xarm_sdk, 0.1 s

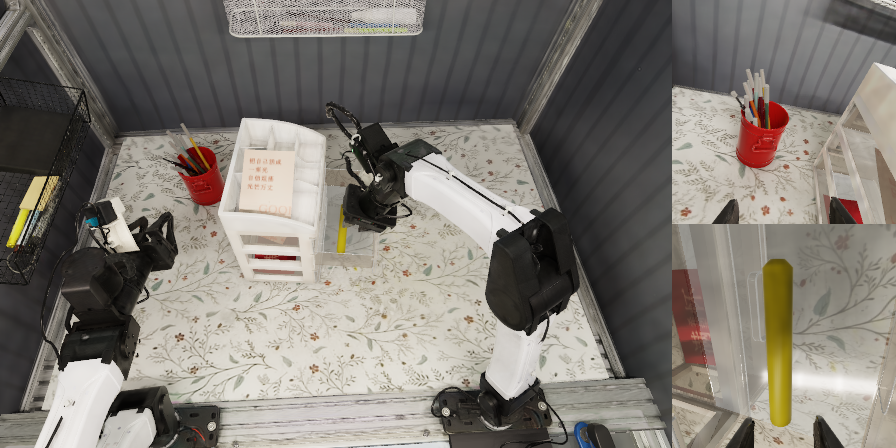R 347 -65 134, 10 35 -93, -14 -92 -36, 30. L 313 299 229, 98 -10 -20, -5 -97 25, 51. Camera -94 -2 851, 53 -3 -85, -5 -100 0
right.set_servo_cartesian([346.9, -65.3, 134.4, -158.9, -2.7, -9.7])
right.set_gripper_position(262)
left.set_servo_cartesian([312.9, 299.4, 229.0, 128.6, -71.6, 47.1])
left.set_gripper_position(447)

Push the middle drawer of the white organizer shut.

right.set_servo_cartesian([346.7, -74.3, 173.5, -151.8, -6.6, -8.8])
right.set_gripper_position(208)
left.set_servo_cartesian([301.8, 314.8, 198.4, 142.1, -70.2, 33.9])
left.set_gripper_position(451)
